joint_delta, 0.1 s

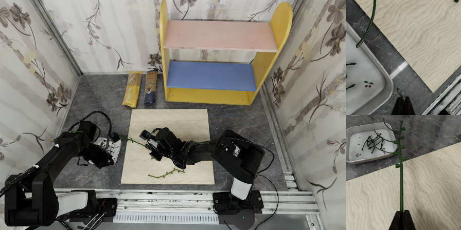R joints 54 101 43 23 -8 -6, 244 73 62, 36 74 -57, 90 -44 0, 4. L joints -2 74 41 -59 23 38, 176 235 59, -5 -37 -93, -64 -70 32, 4. Camera -123 -50 894, 54 0 -84, -4 -100 -3

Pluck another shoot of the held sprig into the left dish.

R500500500500500500496 L580630589529483614496
